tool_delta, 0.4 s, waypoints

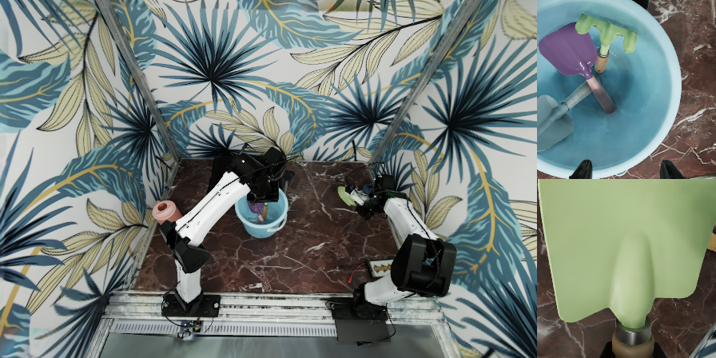R 420 765 451, 0 92 40, 71 -28 65, 22. L 10 609 398, 18 94 29, 98 -17 -4, 46. Camera 886, 2 78 62, 100 -3 0

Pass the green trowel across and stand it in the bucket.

R538448450498518504478 L506552494472495513501
